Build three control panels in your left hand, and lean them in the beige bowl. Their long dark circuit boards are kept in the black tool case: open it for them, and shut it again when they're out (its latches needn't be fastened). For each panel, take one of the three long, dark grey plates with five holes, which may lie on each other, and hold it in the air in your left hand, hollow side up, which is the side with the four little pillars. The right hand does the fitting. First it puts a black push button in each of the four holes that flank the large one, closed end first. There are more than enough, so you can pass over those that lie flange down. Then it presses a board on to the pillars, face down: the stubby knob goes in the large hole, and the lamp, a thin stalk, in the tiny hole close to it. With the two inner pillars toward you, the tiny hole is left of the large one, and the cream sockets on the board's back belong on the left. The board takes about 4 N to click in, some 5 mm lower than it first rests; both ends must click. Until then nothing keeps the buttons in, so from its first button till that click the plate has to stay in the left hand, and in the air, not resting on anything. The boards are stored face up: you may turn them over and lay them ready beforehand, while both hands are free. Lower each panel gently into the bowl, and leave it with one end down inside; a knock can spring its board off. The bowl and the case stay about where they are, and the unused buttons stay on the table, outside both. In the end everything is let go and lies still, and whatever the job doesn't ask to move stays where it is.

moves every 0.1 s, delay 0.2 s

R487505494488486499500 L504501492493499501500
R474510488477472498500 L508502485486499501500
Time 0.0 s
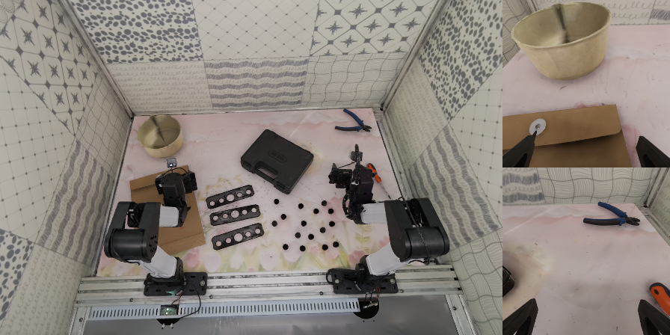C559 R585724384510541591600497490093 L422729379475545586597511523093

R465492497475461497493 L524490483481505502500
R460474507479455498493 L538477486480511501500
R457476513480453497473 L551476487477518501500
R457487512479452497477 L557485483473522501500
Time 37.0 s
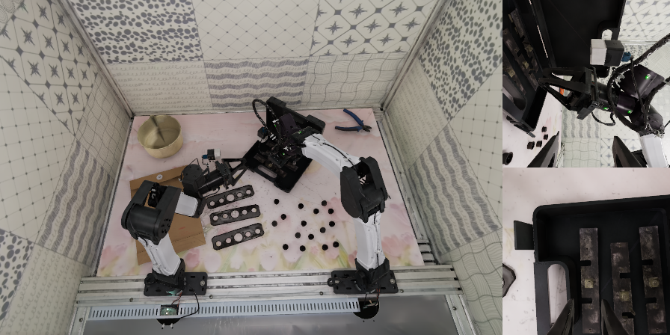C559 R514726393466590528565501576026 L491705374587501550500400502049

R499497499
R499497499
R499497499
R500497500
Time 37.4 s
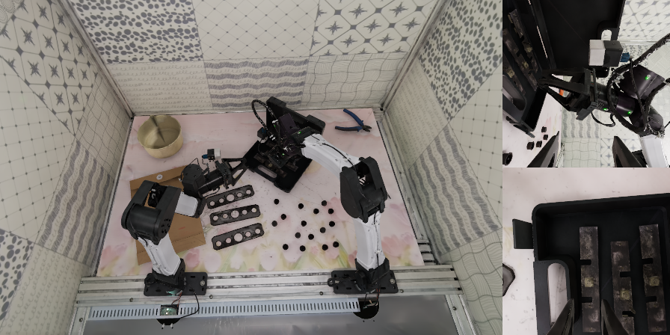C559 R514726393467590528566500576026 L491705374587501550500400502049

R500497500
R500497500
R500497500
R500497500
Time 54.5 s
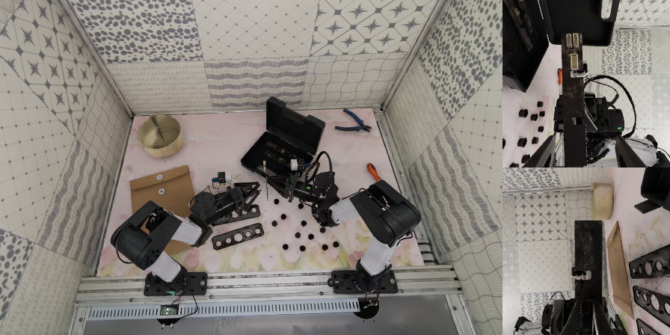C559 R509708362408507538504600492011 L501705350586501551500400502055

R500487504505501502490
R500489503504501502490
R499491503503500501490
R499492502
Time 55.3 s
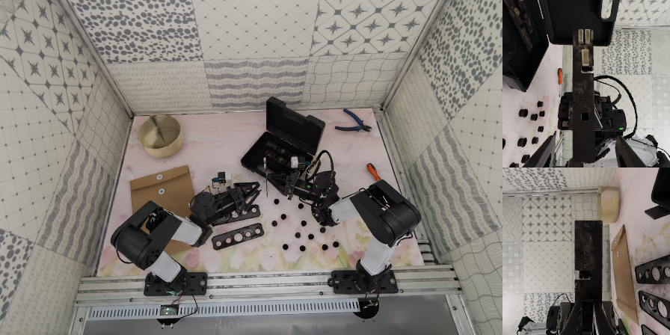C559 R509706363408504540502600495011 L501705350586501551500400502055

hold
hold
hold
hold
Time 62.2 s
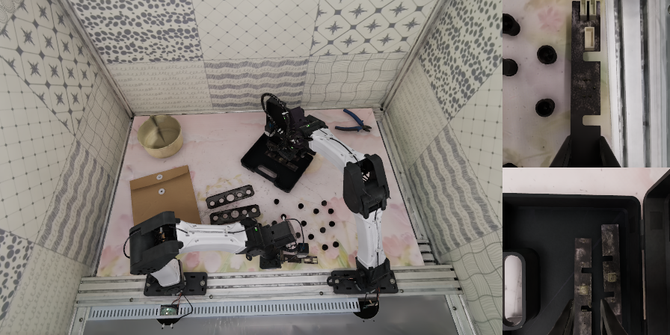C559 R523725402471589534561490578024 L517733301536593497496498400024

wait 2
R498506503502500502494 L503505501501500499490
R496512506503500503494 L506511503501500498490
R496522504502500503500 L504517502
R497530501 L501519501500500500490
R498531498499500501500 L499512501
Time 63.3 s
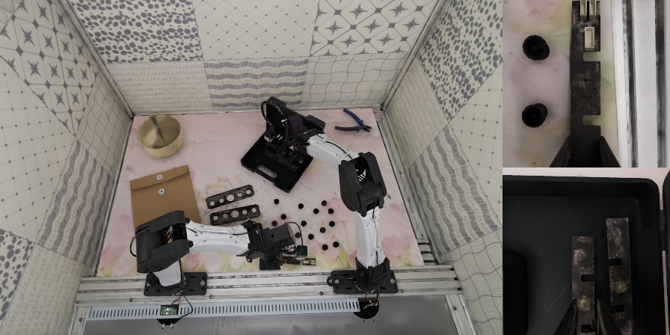C559 R523735402470589535562491578019 L517740301536593497495499400024

R499508496
R499506496 L501501501500500500517
R499505497 L500501500500500500517
R499505496 L500500500500500500513
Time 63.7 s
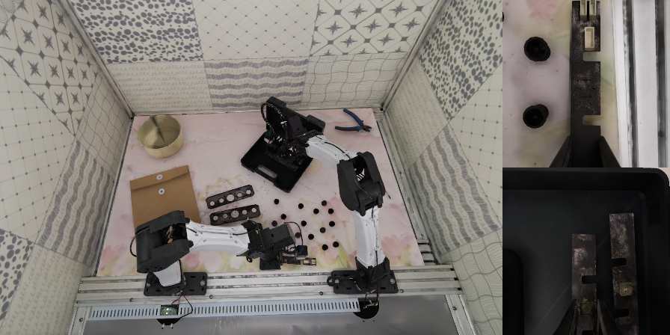C559 R523737402471589534562491578019 L517740301536593497495499400026

R498504496
R499503497
hold
L501494500500500498500
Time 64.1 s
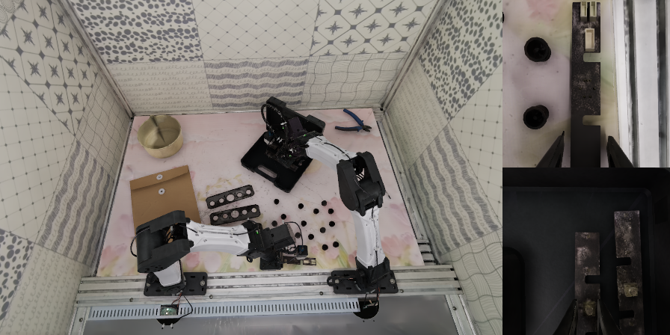C559 R523738401470589533562492578019 L517740301536593497495499400040

L503488501501500496500
L505479502502499493500
L507470503502499490500
L507462503503499488500
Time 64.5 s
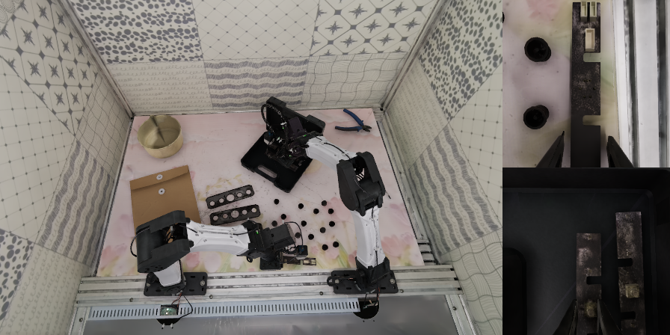C559 R523738401469589533562493578019 L517739301536593497495499400040

L507461503503499487500
L504472502502500491500
L502484501501500495500
L501493500
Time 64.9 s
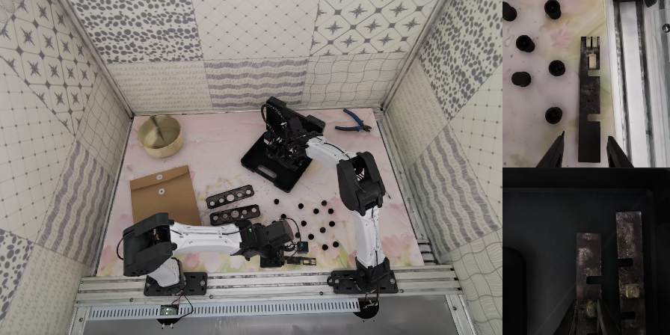C559 R523738401469589533562493578019 L519730302546589500496502400040

L500495500
L500495500
L500495500
L500495500
L500495500
L500496500
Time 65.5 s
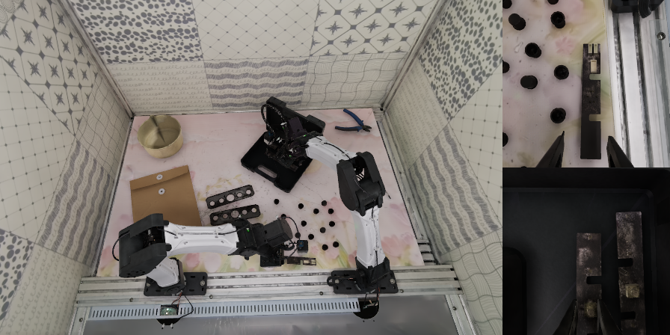C559 R523738401469589533562493578019 L520728302548588501496503400040

hold
hold
hold
hold
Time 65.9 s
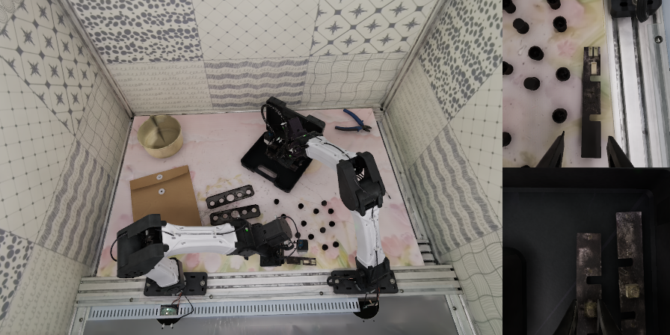C559 R523738401469589533562493578019 L520727302549587501496503400040

R501504500501500499500
R502507501
R502506501
R501504502
R501505501
R501504501
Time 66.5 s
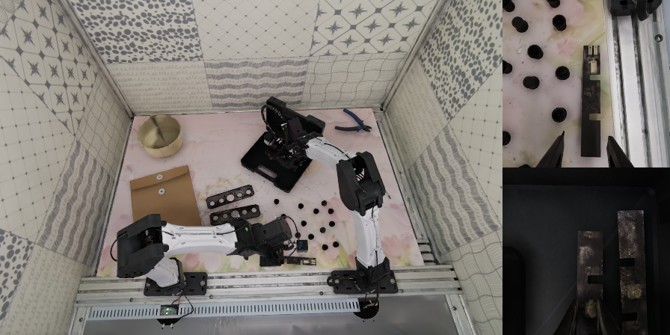C559 R523739401469589533561492579019 L520727302549587501496503400040

R501503502
R501503502
R501502502 L498497509495495495500
R501502502 L496494518490490491500
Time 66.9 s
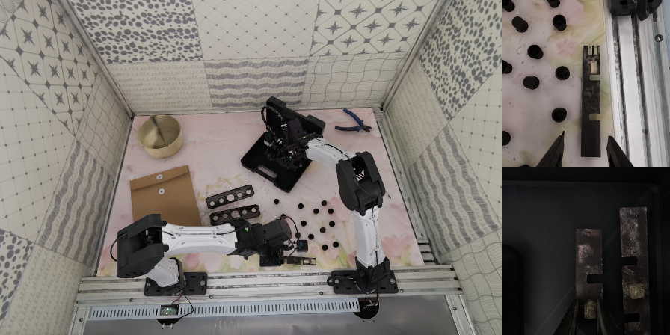C559 R523739401469589533561492579019 L520727302549587501496503400040

R501502501500501499481 L493490532483484483500
R501502500500501500481 L493486537477480477500
R500500500500500500490 L495483538474479473500
R500498500500500500490 L499480537472479470500
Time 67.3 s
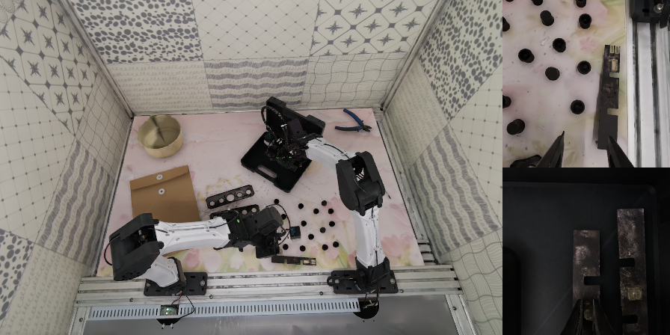C559 R523739401469589534562491578011 L516726311555583501509495401040

R499493500500500500490 L502477536472480469507
R499487500 L502475537472480468507
R497477500 L502473537472480467500
R496467501 L501475538472480467500
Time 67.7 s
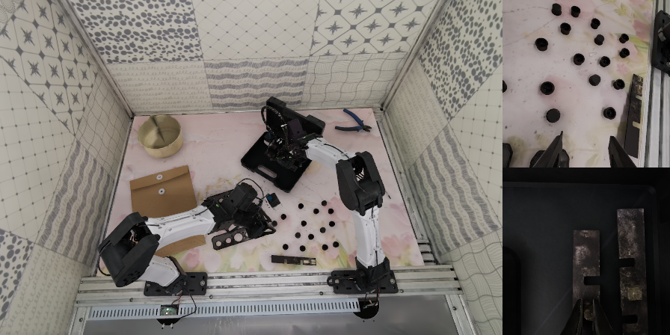C559 R523739401469589534562491578011 L511723326574568501532467411044

R496459498498501500490 L502465542469479462500
R496455493496502501490 L504452548468478457500
R489445484494505508490 L500451550469477457510
R482434478494508515490 L496456549471478460510
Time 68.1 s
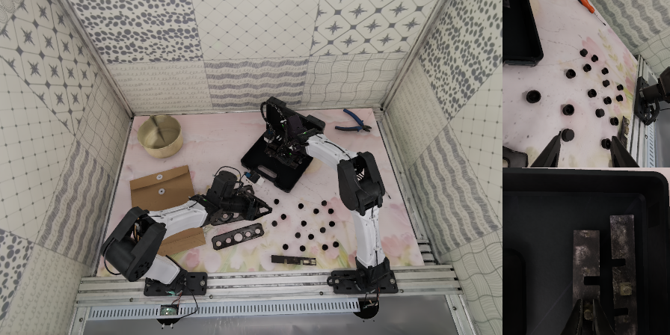C559 R523735402471590533562492578011 L508718341589544510539434436046

R475426468493512527490 L490466547472478464506
R468419463493516537490 L487472547472478467500
R471429462490518543490 L485477547472477469500
R473443467488518546490 L484482549473476471500
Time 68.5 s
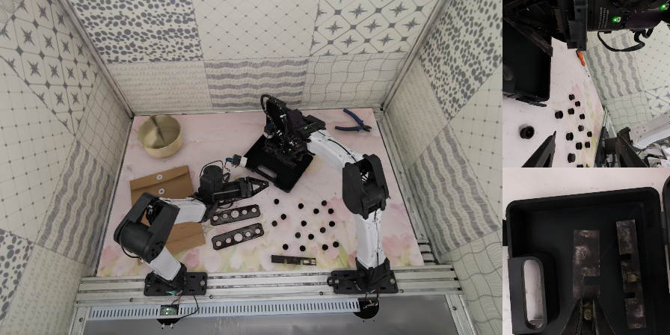C559 R520724396464589529568504573011 L506709357595517527525408469056

R476455474486518546490 L488488540480481478500
R479458479486518546490 L492492532487486484500
R482453483488519547490 L496491520494492490500
R484446486490520548490 L498492513498496493500
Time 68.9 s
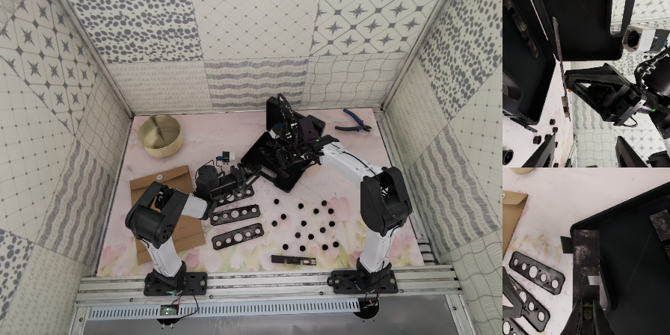C559 R515715384440575527573540555011 L502708369589507545508400499056

R486442487492520549490 L499494508500498495500
R487439488493519549490 L500495506501498496500
R488439486493519550490 L500497505501499497500
R490438486493519550490 L501497505
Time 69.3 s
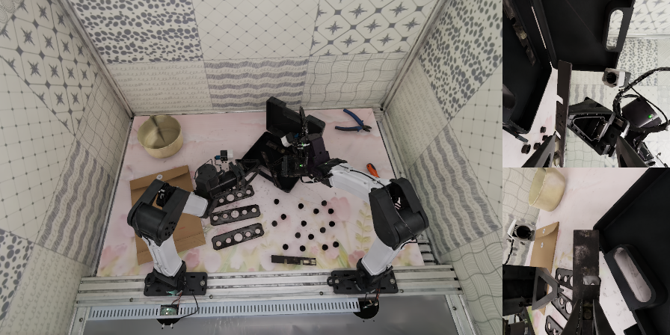C559 R513713375421551534560576525011 L502706372587504549503400503056

R490443481493518548490 L501498504
R492447480493518547490 L500498502
R493462480495513535490 L500498501
R494476482496509524490
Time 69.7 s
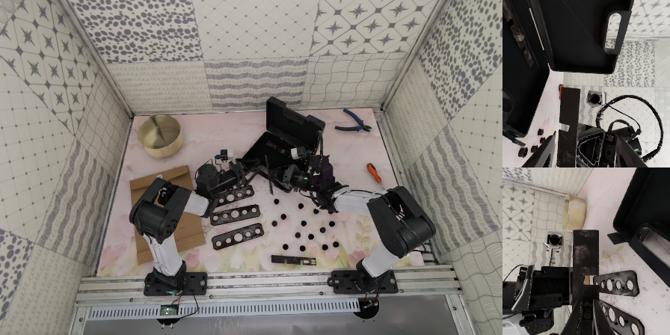C559 R511711368415530543535594503011 L502706373587502549501400503056

R496478492500505515490
R498481499502504510490
R500480503503503507490
R499481503504502506490
